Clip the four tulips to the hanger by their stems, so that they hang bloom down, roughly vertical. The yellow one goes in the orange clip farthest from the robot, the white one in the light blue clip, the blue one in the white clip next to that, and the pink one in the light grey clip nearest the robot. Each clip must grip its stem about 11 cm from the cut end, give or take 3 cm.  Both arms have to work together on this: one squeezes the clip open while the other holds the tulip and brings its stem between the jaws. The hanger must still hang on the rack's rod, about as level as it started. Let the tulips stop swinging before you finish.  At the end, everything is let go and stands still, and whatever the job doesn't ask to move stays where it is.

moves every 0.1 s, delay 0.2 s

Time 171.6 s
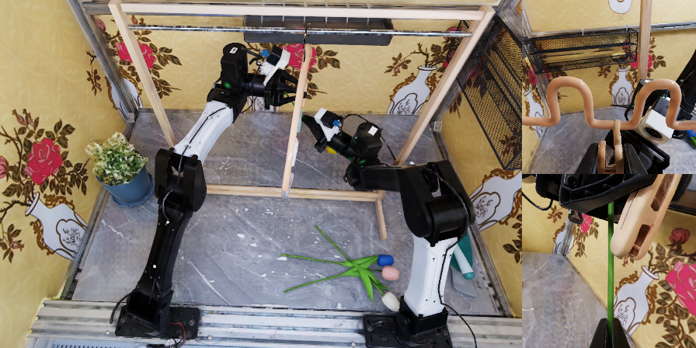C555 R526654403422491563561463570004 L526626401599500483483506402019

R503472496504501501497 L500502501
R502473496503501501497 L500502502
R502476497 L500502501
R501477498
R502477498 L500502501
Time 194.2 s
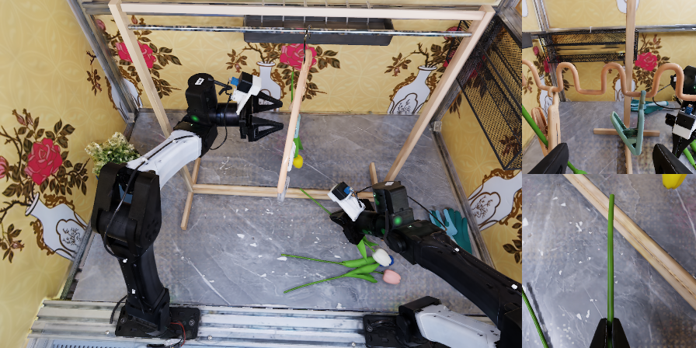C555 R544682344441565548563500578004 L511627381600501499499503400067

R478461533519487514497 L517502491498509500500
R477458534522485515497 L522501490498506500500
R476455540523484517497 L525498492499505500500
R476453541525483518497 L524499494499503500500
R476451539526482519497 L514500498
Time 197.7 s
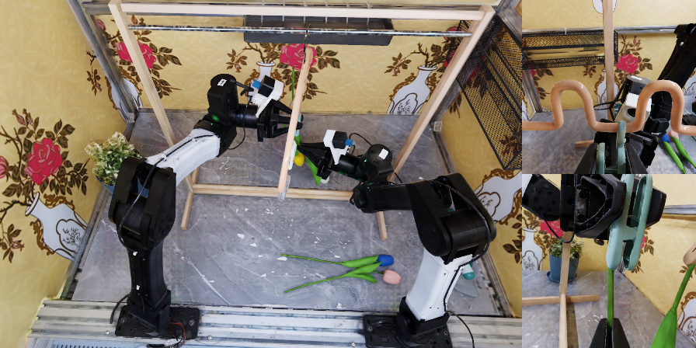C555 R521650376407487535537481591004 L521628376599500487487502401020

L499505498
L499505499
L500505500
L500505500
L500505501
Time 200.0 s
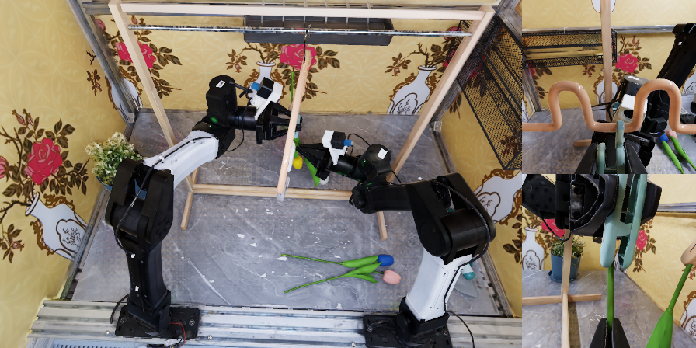C555 R520651375407488535536482591004 L521628375599500487487502401020

R501482499503501500497 L500503501
R501477499505501501497 L500503501
R501474498505501501497 L500503501
R501475498505501501497 L500503501
R501476498505501501497 L500503501
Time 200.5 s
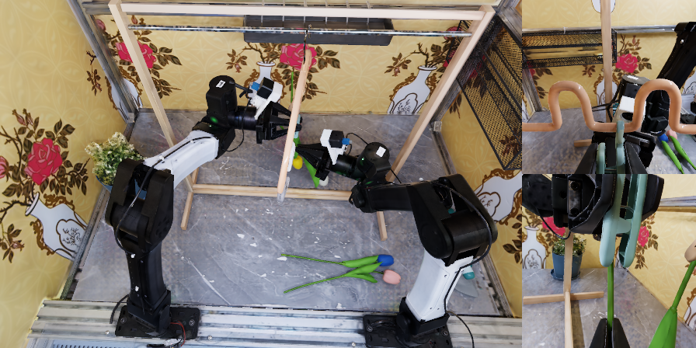C555 R519650376407490535536484592004 L521628375599500487487502401020

R501477498505501501497 L500503501
R502478498505501501497 L500503501
R502478498505501501497 L500503501
R502479498505501501497 L500503501
R502481498505501501497 L500503501
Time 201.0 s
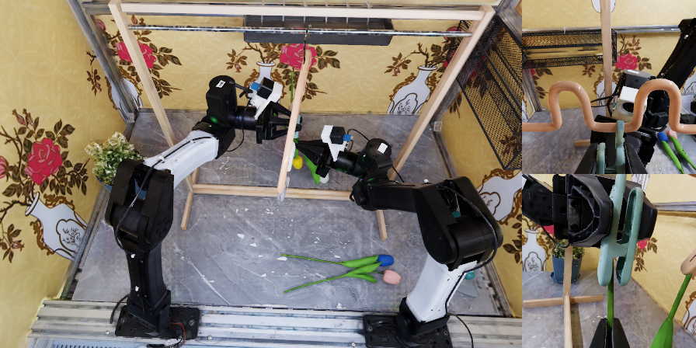C555 R519647375407490535536484592004 L521628375599500487487502401020

R502483498505501501497 L500503501
R502484498505501501497 L500503501
R502483498505501501497 L500503501
R501485498505501501497 L500503501
R501490499503501501497 L500503501
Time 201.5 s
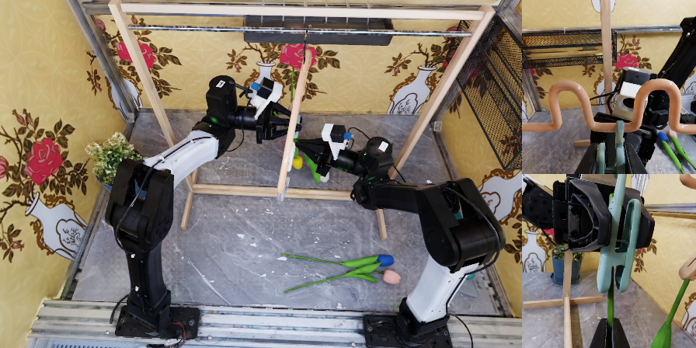C555 R519646375407490535536484592004 L521628375599500487487502401020

R500497500 L500503501
L500503501
L500503501
L500503501
L500503501
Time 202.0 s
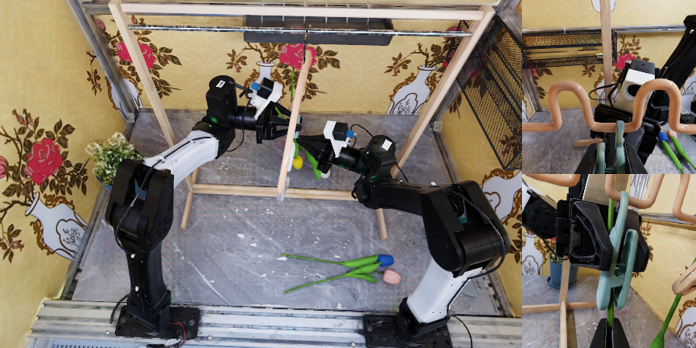C555 R520642375407488535537480591004 L521628375599500487487502401020

L500503501
L500503501
L500503501
L500503501
L500503501
L500503501
R500502499493498502497 L500505501
R499502497485496504497 L500506501
R499502496478494506497 L500506503499500500514
R498503494474492507497 L501507505
R499503495480493505497 L501505506499500500507
R501503499486496503497 L500492504503501499500
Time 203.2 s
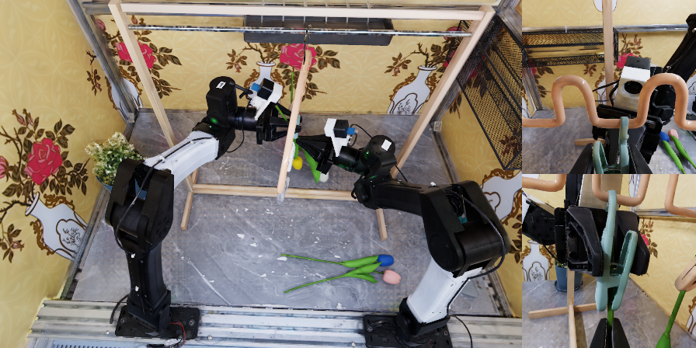C555 R519642374406488533534495594004 L521632376599501489489498401033

R501504499491497501497 L500481502506501498535
R501505501492499500497 L500480503506500497535
R502505501494499500497 L500480503506500497518
R502505501494499500497 L500480503507500497500
R502505501494499500497 L500480503507500497500
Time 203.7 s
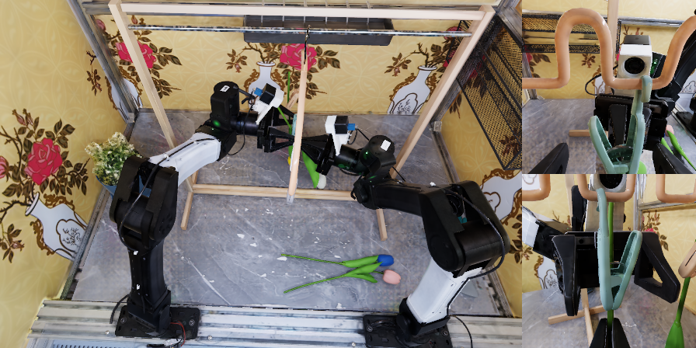C555 R518642373406488532532504595004 L521635376599503488488494401067

R502505501495499500497 L500480503507500497500
R502505502495499500497 L500480501506500497500
R502505501495499500497 L499482500506500497500
R500505501496499500497 L499486499505500498500
R500505501497499499497 L499490499503500499500
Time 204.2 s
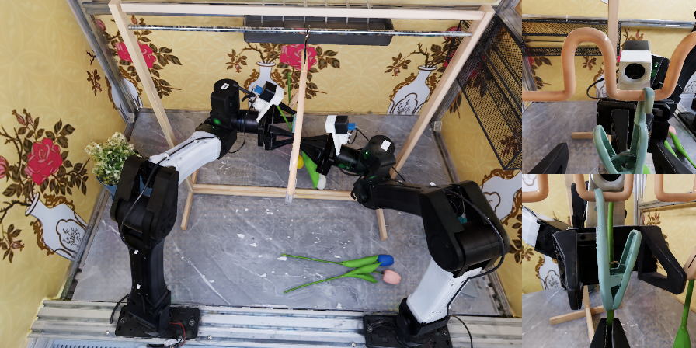C555 R518642373406488532531506595004 L522633377599502488488497401067

R500505501 L500493498
R501504501 L500495498
R501504502 L499497498
R501504502 L499497498
R500504501 L499497498
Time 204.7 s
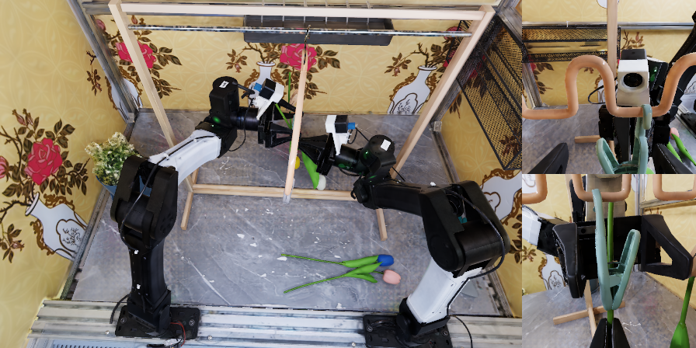C555 R518642373406489531530507595004 L522631377599501488488500401067

R500504501 L500497498
R500504501 L500497498
R500504501 L499497498
R500504501 L499497499
R500504500 L499497499
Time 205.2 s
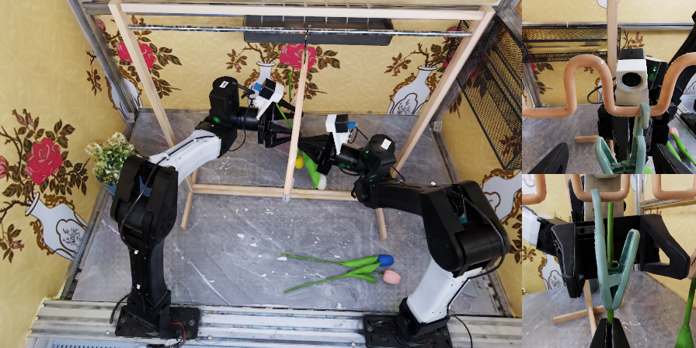C555 R519642373405489531530508595004 L522631377599501488488500401067

R500503500 L500498499
R500503500
R500503500
R500502500
R500502500
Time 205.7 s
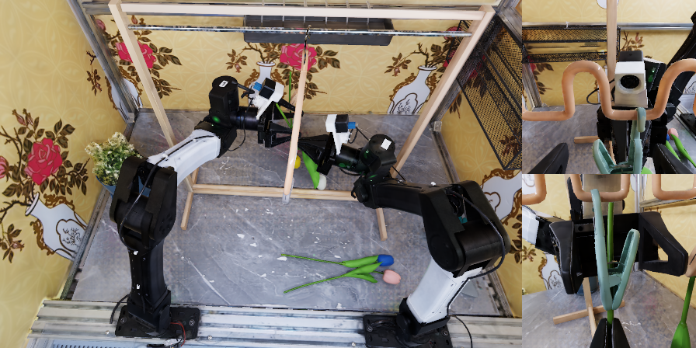C555 R519642373405489531530508595004 L522630377599501488488500401067

R500502500
R500502500
R500502500
R500502500
R500502500
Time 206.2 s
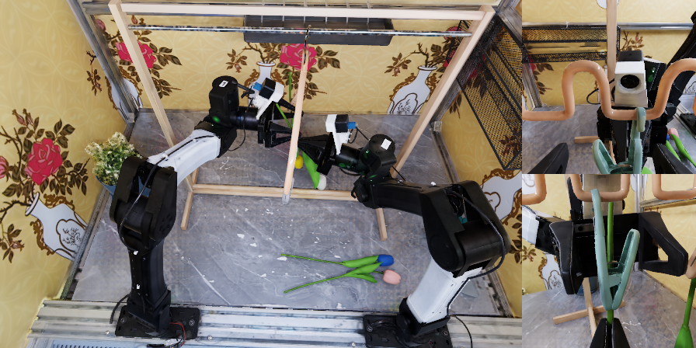C555 R519642373405489531530508595004 L522630377599501488488500401067

R500502500
R500502500
R500502500
R500502500
hold
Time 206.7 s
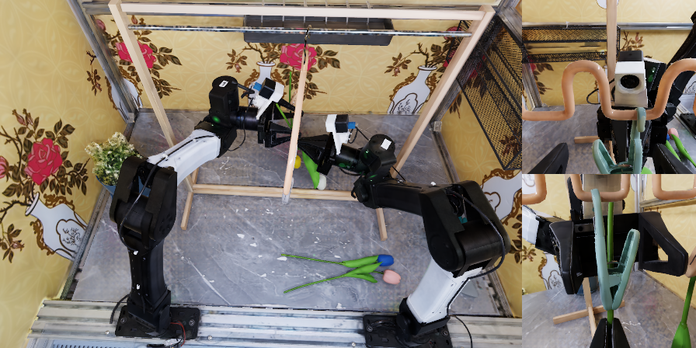C555 R519642373405489531530508595004 L522630377599501488488500401067

R500502500
hold
hold
hold
hold
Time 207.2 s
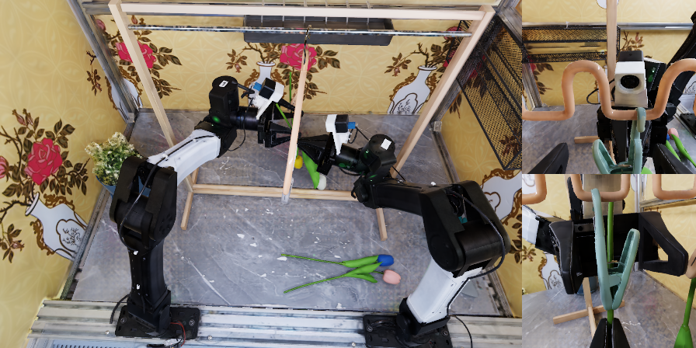C555 R519642373405489531530508595004 L522630377599501488488500401067

hold
hold
hold
hold
hold
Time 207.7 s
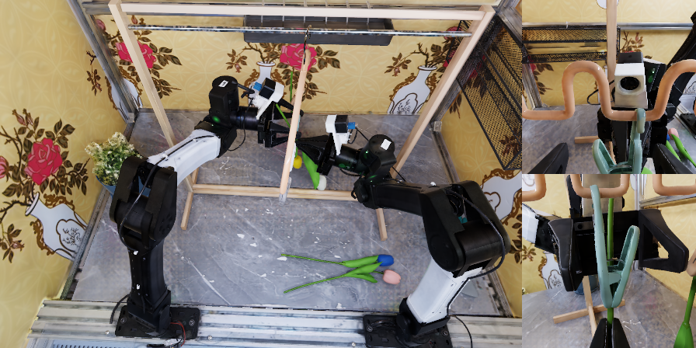C555 R519643373405489531530508595004 L522630377599501488488500401067

hold
hold
hold
hold
hold
hold
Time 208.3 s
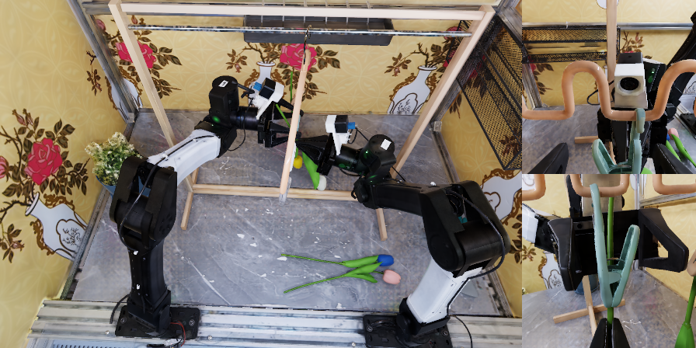C555 R519643373405489531530508595004 L522630377599501488488500401067

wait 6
R500500500500501500514 L485496500
R500500500500500500510 L471493500
R500499500500500500506 L472493499
R500488499505500502522 L465496496499497500500
R500482498507500503523 L463503491497495500500
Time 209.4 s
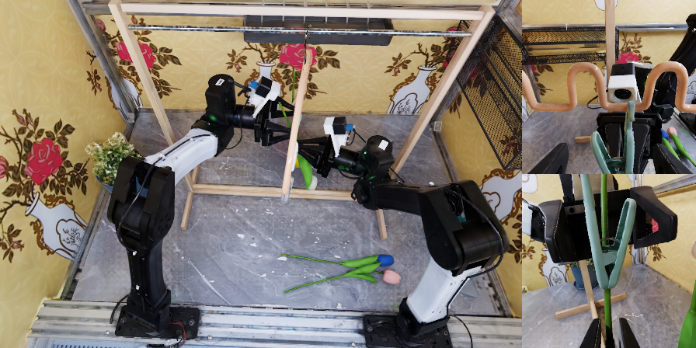C555 R519647374405493532531514594014 L518628377599501488488501401067

R500482498507500503512 L458508489496492501500
R500484498507500502500 L468505494498494500500
R513490493505500500488 L484512487493491501500
R525497488503500498488 L499524478487489502500
R527510478501498493493 L499523468483491502500
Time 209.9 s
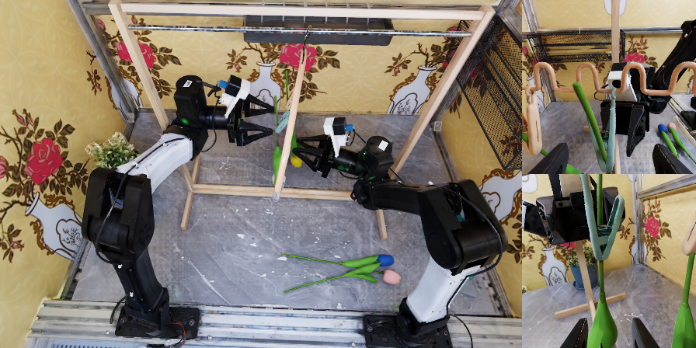C555 R519646374406492532531512594031 L503626375600500497497502400067

R521523470499495488500 L498510465484496501500
R511530468497493486500 L495501470486499500500
R507538467494492484500 L493500475486502499500
R508544466493493483500 L492502479486504499500
R509547465492493482500 L491502481486505499500
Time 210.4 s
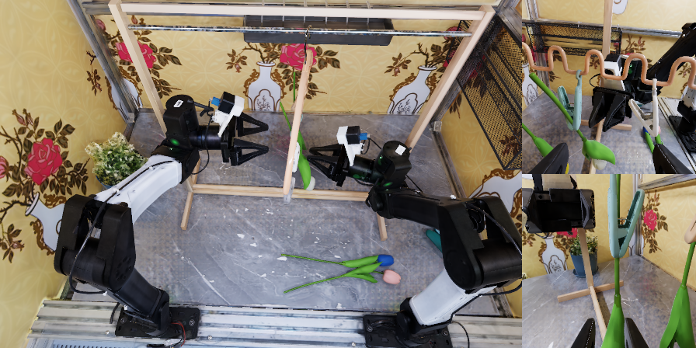C555 R527649367405500532532508594024 L501627362600501501502490400067

R510549463491493482500 L493504486489504499500
R511549461491493482500 L494504492493502500500
R512549459490492483500 L496507497495501500500
R513549458490492482500 L497509499495500500500
R514547458490492482500 L498509500495500501500
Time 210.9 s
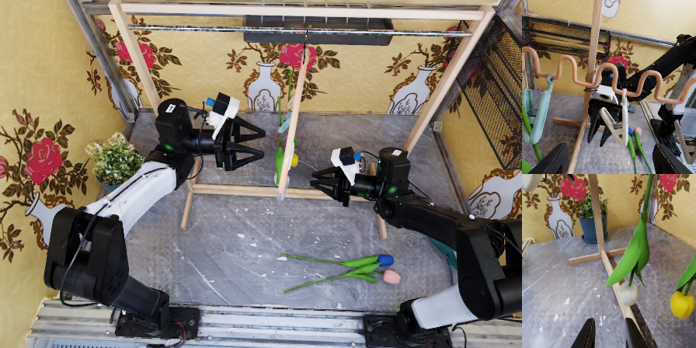C555 R530662356406521526528507596024 L499624356600500497497482402067

R514545459490493483500 L498510500496500501500
R516544457490493483500 L498508501497500501500
R518543456490492482500 L498507500
R517538458491492483500 L499505501
R519537457490492483500 L500503500
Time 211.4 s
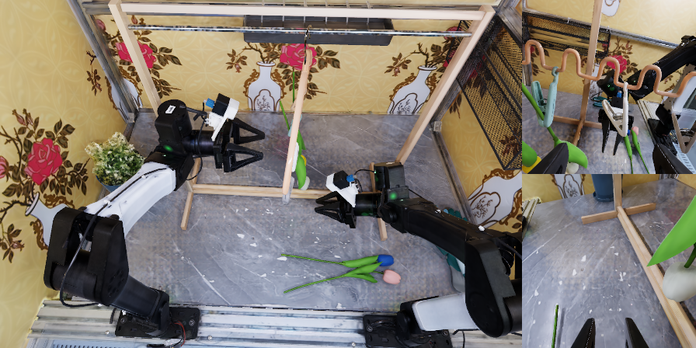C555 R534678343412544516523510597024 L499626356600500496497478402067

R520536456490491483500
R519533458490492485500
R518529460490492486500
R517524463490493488500
R515520467491494490500
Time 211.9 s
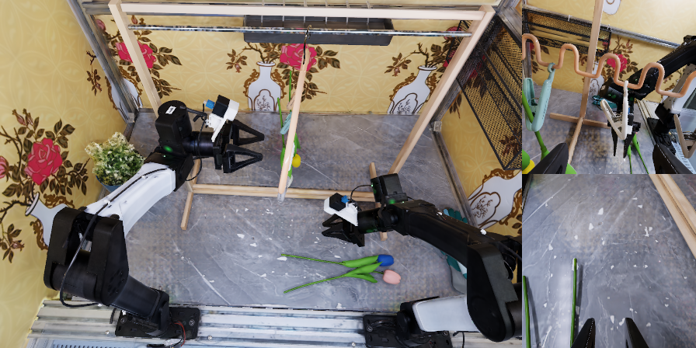C555 R540688333421560507518512598024 L499627356600501496497477403067

R513517470492494492500
R510512475492496495500
R508509477493496496500
R507509478493497496500
R507509477492497496500
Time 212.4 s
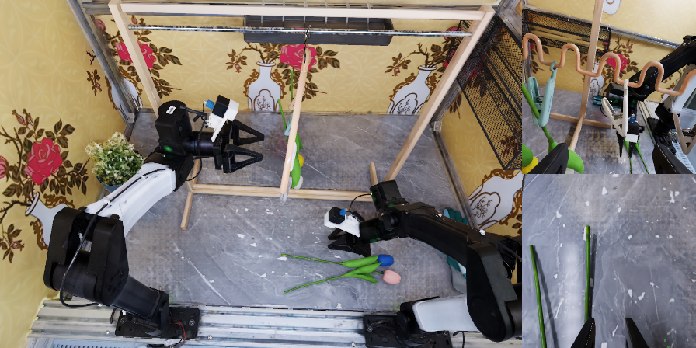C555 R544694327428569501514513598024 L499627356600501496497478403067

R507508477492497497500
R506508477492497497500
R506508477492497497500
R505506479492497498500
R503504481492498499500
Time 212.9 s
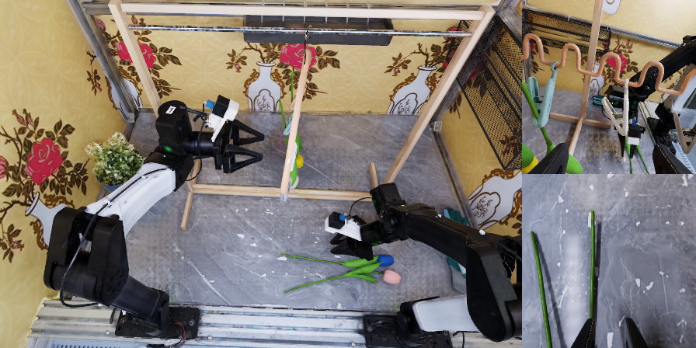C555 R546696325432573498512514598024 L499627356600501496497478403067

R502503482492498500500
R501502483493499500500
R501502483493499500500
R501502483493499501500
R501501486493499501500
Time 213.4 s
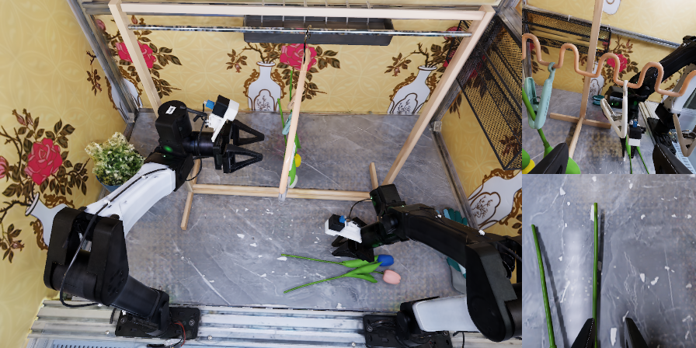C555 R547697323433574497511514598024 L499627356600501496497478403067

R500499490495499501500
R499498494497499502500
R498498497
R498498499
R498499501
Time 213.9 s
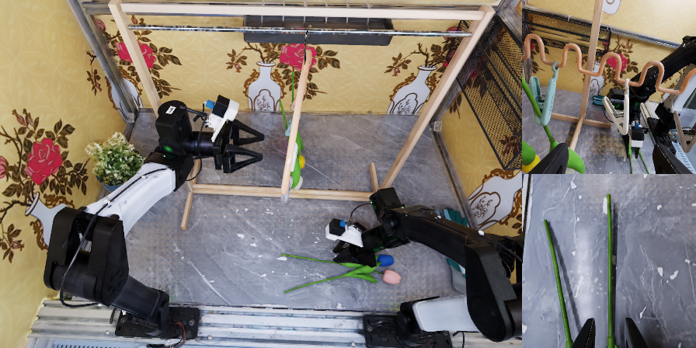C555 R547698319434574492510520597024 L499627356600501496497478403067

hold
hold
hold
hold
hold
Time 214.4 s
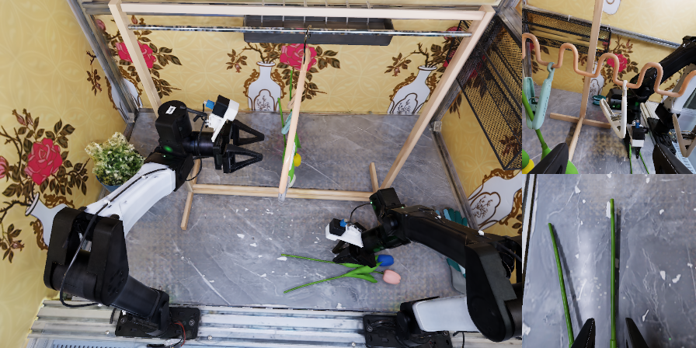C555 R547697319433573491510521597024 L499627356600501496497478403067

hold
hold
hold
hold
hold
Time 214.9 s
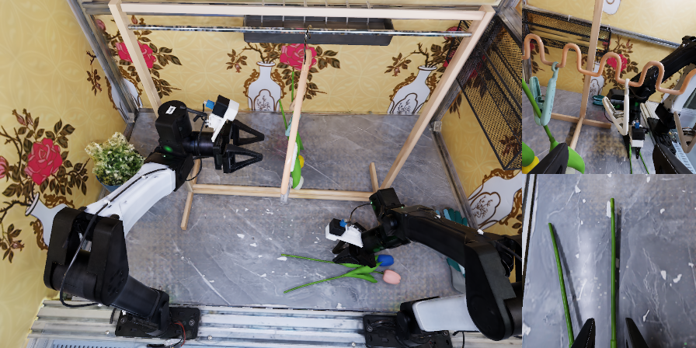C555 R547698319433573491510521597024 L499627356600501496497478403067

hold
hold
hold
hold
hold
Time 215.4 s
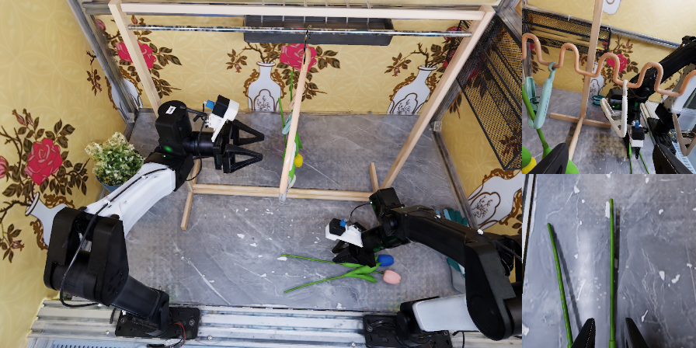C555 R547698319433573491510521597024 L499627356600501496497478403067

hold
hold
hold
hold
hold
